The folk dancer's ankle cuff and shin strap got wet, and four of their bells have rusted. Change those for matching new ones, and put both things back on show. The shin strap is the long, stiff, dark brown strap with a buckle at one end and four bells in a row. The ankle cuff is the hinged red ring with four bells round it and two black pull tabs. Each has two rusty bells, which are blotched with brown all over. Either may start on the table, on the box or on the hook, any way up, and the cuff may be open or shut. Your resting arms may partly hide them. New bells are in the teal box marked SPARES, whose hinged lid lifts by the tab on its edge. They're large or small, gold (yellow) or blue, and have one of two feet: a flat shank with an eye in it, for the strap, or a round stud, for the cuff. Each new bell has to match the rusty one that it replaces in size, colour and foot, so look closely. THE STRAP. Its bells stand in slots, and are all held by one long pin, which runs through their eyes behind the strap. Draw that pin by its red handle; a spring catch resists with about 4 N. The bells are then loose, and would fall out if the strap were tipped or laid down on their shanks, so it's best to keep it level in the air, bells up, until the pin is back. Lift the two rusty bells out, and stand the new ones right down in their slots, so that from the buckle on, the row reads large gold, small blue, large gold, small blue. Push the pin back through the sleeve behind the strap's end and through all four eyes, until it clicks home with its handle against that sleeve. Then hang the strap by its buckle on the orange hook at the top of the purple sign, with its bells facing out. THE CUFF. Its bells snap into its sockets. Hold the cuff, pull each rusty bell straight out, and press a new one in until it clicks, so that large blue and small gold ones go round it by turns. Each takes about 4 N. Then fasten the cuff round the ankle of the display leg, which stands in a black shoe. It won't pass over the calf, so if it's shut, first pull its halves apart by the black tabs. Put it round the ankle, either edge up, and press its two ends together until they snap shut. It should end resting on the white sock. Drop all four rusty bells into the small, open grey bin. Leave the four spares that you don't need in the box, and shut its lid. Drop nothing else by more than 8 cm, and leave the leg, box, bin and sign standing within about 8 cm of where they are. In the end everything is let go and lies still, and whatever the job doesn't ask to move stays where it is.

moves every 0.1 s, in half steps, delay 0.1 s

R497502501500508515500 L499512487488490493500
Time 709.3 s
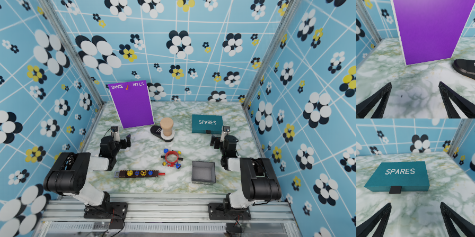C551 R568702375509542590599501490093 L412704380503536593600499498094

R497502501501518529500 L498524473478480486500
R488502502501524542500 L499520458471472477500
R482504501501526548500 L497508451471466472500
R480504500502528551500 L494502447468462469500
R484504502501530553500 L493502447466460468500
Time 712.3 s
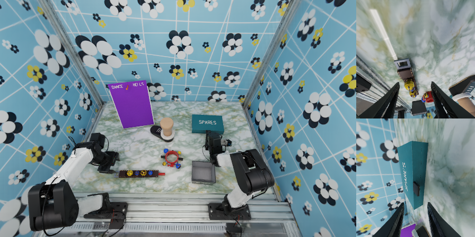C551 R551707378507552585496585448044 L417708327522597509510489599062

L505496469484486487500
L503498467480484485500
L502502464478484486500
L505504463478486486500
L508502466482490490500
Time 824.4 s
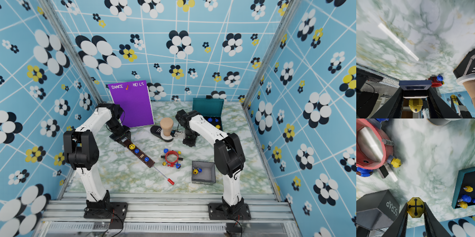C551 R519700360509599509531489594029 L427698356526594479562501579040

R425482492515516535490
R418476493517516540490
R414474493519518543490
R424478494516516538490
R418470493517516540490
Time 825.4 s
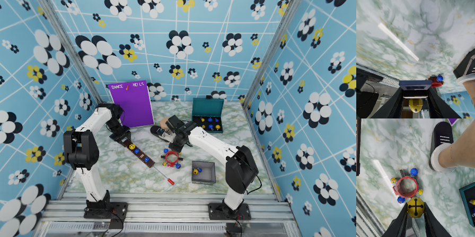C551 R494690351474593527547488587029 L427698356526594479562501579040

R412462501520516545490
R407456503521518548490
R418460504520518545490
R411454505521518546490
R409450509524520550490
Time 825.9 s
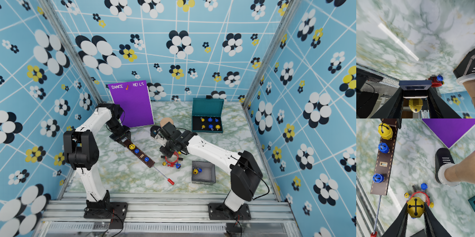C551 R480686346457583535554492584029 L427698356526594479562501579040

R419452511523520547490
R416450507524520550490
R412442508525522552490
R421444512523520547490
R416448507524518552490
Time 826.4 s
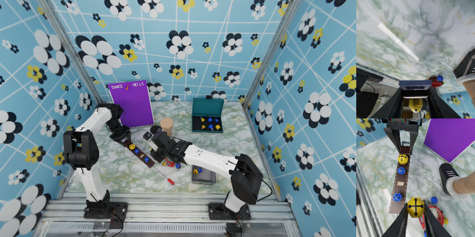C551 R467682341444570545560496580029 L427698356526594479562501579040

R418458508522520551490
R423470506521518548490
R440490509515514535490
R460508517511512524490
R476520520506512516490
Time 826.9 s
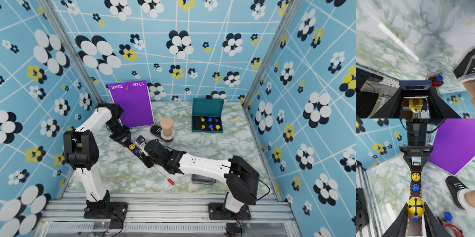C551 R455678338435554553563500577029 L427698356526594479562501579040

R481522518505510513490
R483520514503508512490
R484518513504506511490
R484518511504506511490
R483520508504504511490
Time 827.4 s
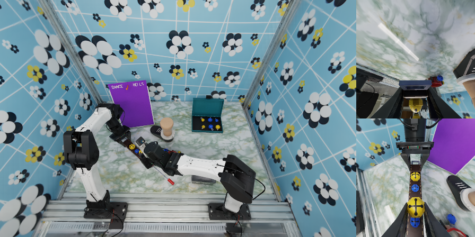C551 R454682339435552555565501576029 L427698356526594479562501579040

R483522508503504508490
R485518509503504508490
R485510509502506510490
R487504510504506511490
R487504510504506511490
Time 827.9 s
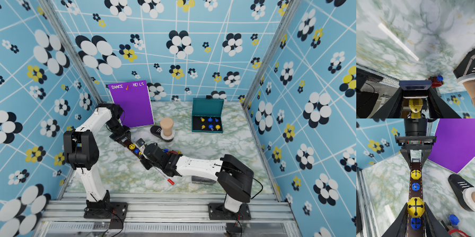C551 R454685338435553555565501576029 L427698356526594479562501579040

R489504510504506511490
R489506510504506511490
R489504510503504508490
R490494509503502508490
R491486507503502508490
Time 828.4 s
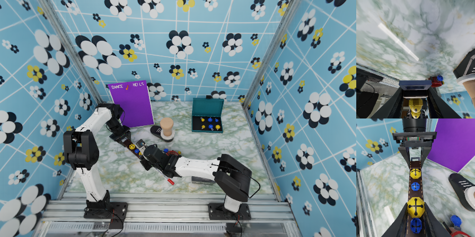C551 R453687339436552556566501575029 L427698356526594479562501579040

R493484506503502508490
R497490503
hold
hold
hold
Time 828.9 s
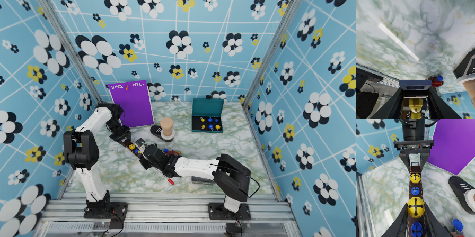C551 R452685340434548558567503574029 L427698356526594479562501579040

R501502498
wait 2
R501504498
R503504499
R503502499
hold
R500504500
R500506500
R498510499
R497514501
R497520501
R497522501
R497520501
R497518503
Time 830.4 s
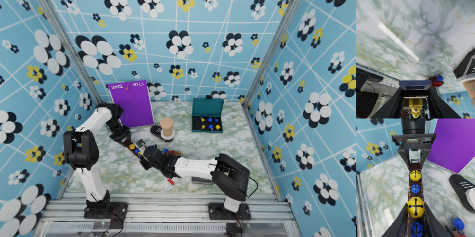C551 R452688339435550557567502574029 L427698356526594479562501579040

R497516501
R497514501
R497514501
R500512500
R500510500
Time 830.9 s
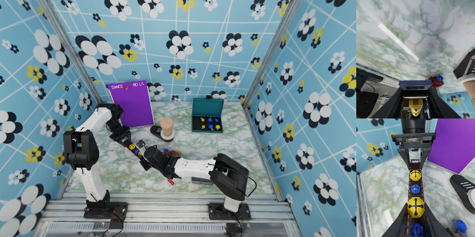C551 R452689340434548558567503574029 L427698356525594479562501579040

R500510500
R500510500
R500508500
R500506500
hold
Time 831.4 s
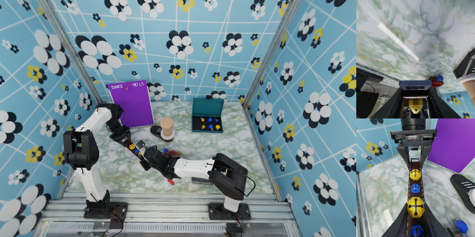C551 R452690340434549558567502574029 L427698356526594479562501579040

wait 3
R500502500
R497504501
R498510499
R500516500
R500510500
R500504500
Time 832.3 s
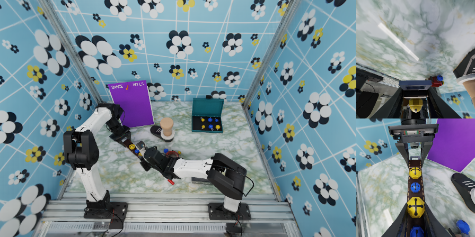C551 R452692340434549557567502574029 L427698356526594479562501579040

hold
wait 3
R500500500500498500514
R500502500500498500512
R500500500500498500510
hold
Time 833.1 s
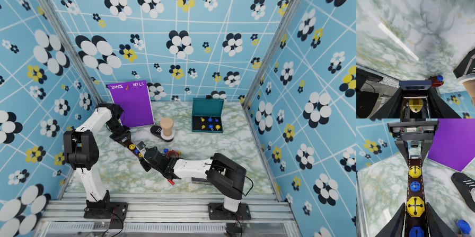C551 R452692340435549557567502574040 L427698356526594479562501579040

R497496501
R497496501
R505484498499500497500
R513472495498502495500
R536464478498502495500
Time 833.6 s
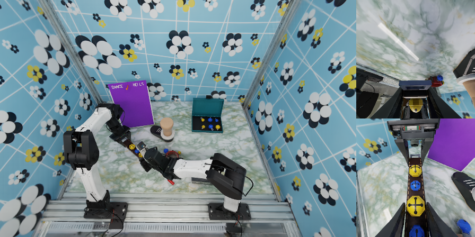C551 R452693339435550557567502575040 L427698356526594479562501579040

R553452462497502497500
R555450458
R561468450497502497500
R566488448496502494500
R578504445493504491500
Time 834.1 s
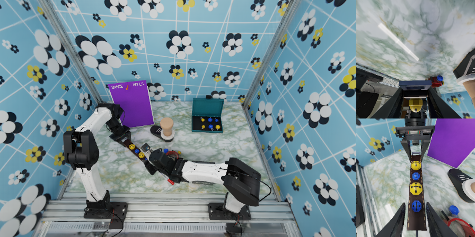C551 R461688332435553555565502576040 L427698356526594479562501579040

R564498458494504493500
R560492461496506494500
R562492457498506495500
R576500446497504492500
R563498460496506494500
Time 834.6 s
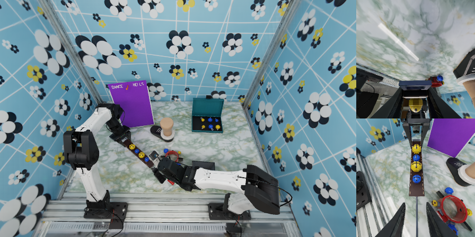C551 R473690322438558552565501576040 L427698356526594479562501579040

R564498462496506494492
R566502459496506494492
R573506451497504492500
R562502462498506495500
R553508473498506495500
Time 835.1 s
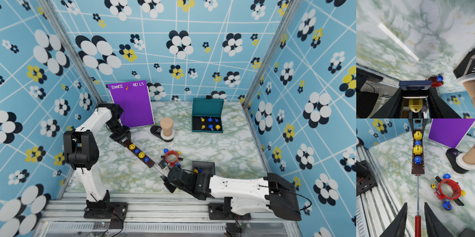C551 R484690312439561550564501577032 L427698356526594479562501579040

R546516479498506495500
R543518481499506493500
R536512483500506496500
R529506489501506498500
R525504491501506498500
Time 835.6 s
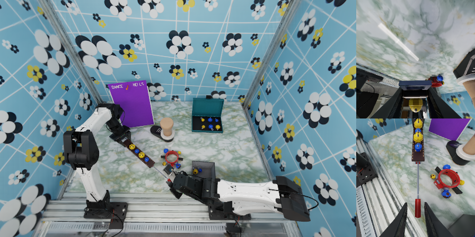C551 R490693307440564548563501577032 L427698356526594479562501579040

R525504493501506498500
R523502492
R525502493
R524502495
R518500499
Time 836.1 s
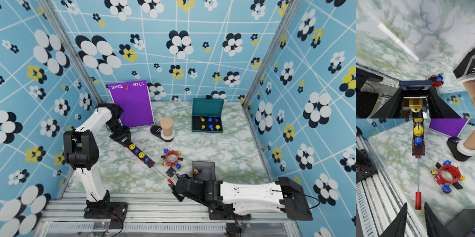C551 R493695305441565548564501577032 L427698356526594479562501579040

R514496502
R512494503
R511494505
R509494504
R509494504
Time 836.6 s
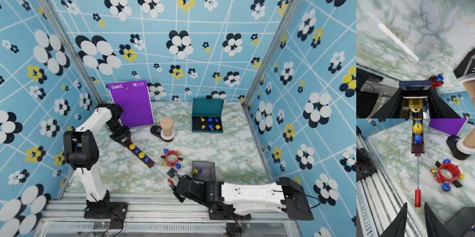C551 R494696305441565548564501577032 L427698356526594479562501579040

R507496503
R506498502
R504500502
hold
hold
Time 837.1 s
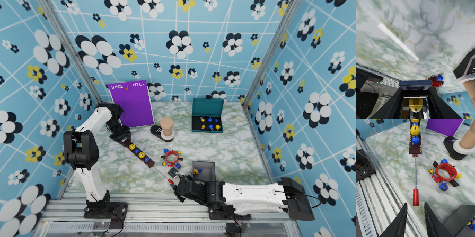C551 R495695305442565550566500576032 L427698356526594479562501579040

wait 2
R488500503500498504500
R477502508503498508500
R472514514503498508500
R468524519503498508500
R478532516501500503500
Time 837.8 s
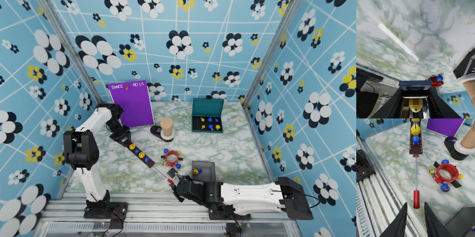C551 R494697306442564550566500575032 L427698356526594479562501579040

R484536513500498500500
R486520507
R487508505
R488496503
R488496503
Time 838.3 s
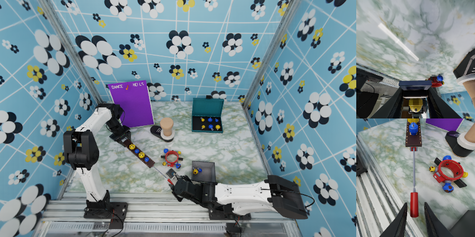C551 R493703307444565551566499575032 L427698356526594479562501579040

R490498502
R490500502
R493500501
R496500500
R498500499500500500468
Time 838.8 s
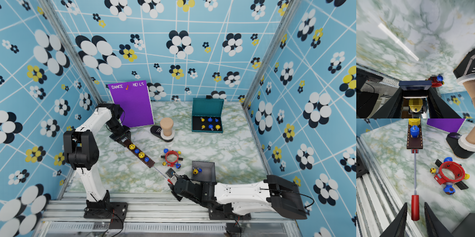C551 R492703308442564550566500576032 L427698356526594479562501579040

R498500499500500500468
R500500500500500500487
R500500500500500500488
R500500500500500500488
R500500500500500500488
R483492510504500506490
R467486521509498515490
R456486531509498515490
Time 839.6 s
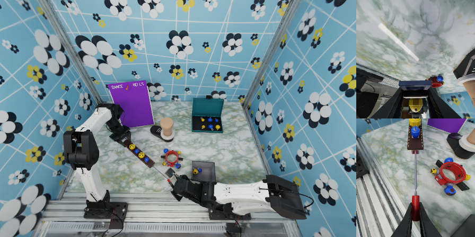C551 R491703308442564551565500576013 L427698356525595479562501579040

R451486538509498515490
R446484540506498511490 L502498496
R442478543503498508490 L503498493
R437472545504498506490 L504496491
R437470545502498505490 L504496491
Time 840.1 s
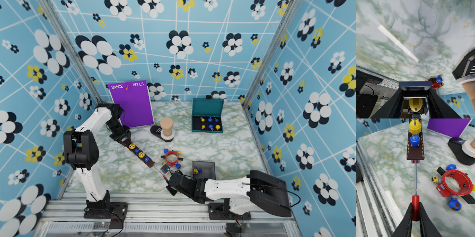C551 R484705315441562552565499576013 L427699357524595481562500579040

R439472546504500506490 L504496491
R442472543502500505490 L503498493
R457474534504500506490 L502498494
R463476530502500505490 L502498496
R467478527502500505490
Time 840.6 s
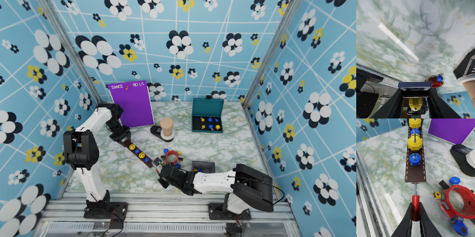C551 R475703322441562552565499576013 L427698356525594479562501579040

R464478528502502505490
R470480524
R475480522
R475480522
R478480521502502505490
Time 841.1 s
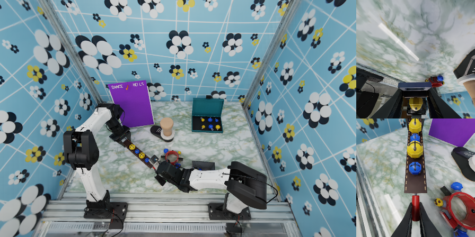C551 R471703324440562551565499576013 L427698356526594479562501579040

R478480521502502505490
R475476522504502506490
R475476522504502506490
R478476521503502508490
R481474518503504508490 L507500499
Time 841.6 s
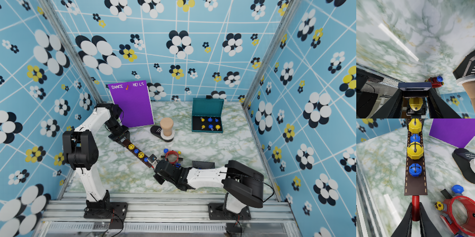C551 R469703326441562551564498577013 L426698356525595480561501579040

R479474517503504508490 L507500499
R479474517503504508490 L507500499
R481474518503504508490 L507500499
R482472516502504510490 L508498497
R483470514504502511490 L507498494
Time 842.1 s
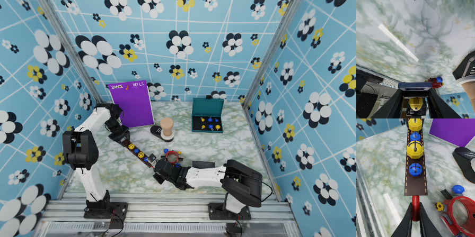C551 R469704326442564551564498576013 L425698357525595480561501579040

R484470513503502512490 L507498494
R484470513503502512490 L507498494
R484472513505502513490 L507498494
R484470513505502513490 L507498494
R484470513505502513490 L507498494
R484470513505502513490 L507498494
R491480507501502507490 L507498494
R498490499499500502490 L507498494
R501492498497500501490 L507498494
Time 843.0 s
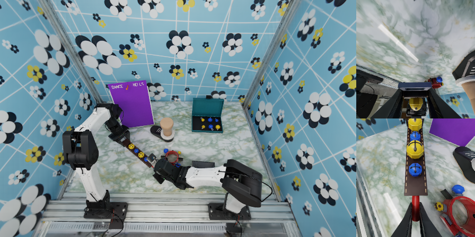C551 R469704326442564550564498577013 L426698357525595480561500579040

R503492497498500499490 L507498494
R503492497 L507498494
R503492497 L505498493
R502492496 L503498493
R502492496 L502498494
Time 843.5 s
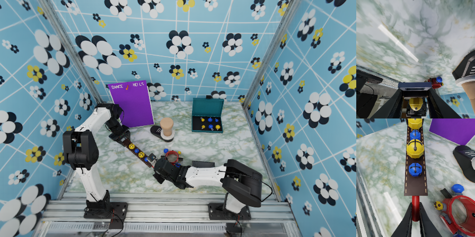C551 R470704326443565550564498576013 L426698357525595481561500579040

R502490496499500502520 L502498494
R502490496499500502520 L502498494
R502492496499500502517 L502498494
R508502492 L484502511505498504490
R507502494 L484504513504498506490
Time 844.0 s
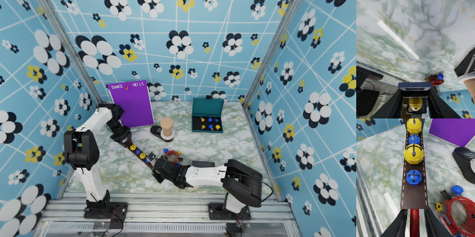C551 R469703327443565550565499576031 L429698354527593477562501579040

R505502493 L484504513504498506490
R526502481 L484504513506498507490
R545500467498500495500 L486504513507498505490
R566502452495496487500 L485492520514504513490
R581520439491490476500 L483478525521510518490
